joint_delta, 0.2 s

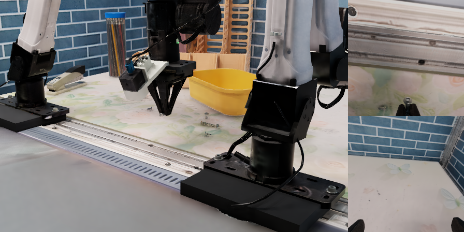R joints -2 88 13 65 4 -8, 367 -331 123, 98 -11 -19, -8 -99 15, 94. L joints -81 112 85 -62 0 91, 54 -58 71, 1 -1 -100, -12 99 -1, 3. Camera -539 -562 296, 74 60 -30, 63 -78 0

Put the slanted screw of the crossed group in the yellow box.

L523477532444505530497
